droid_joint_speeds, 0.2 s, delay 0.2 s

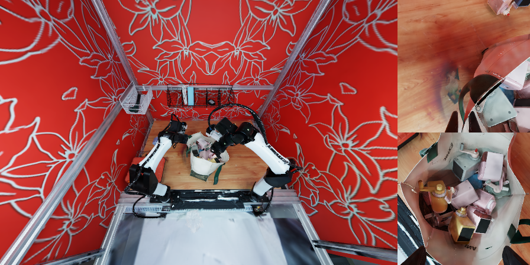R joints 52 95 119 -87 0 -1, 216 -28 308, 28 35 -90, 79 -61 1, 77. L joints -15 82 74 -46 9 -1, 352 174 199, 50 -31 -81, -34 -93 14, 10. Camera -149 80 879, 64 -1 -77, -1 -100 1

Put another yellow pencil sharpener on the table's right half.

[0.00, -0.01, -0.01, 0.01, 0.00, 0.00, 0.14, 0.00, 0.00, 0.00, 0.00, 0.00, 0.00, 1.00]
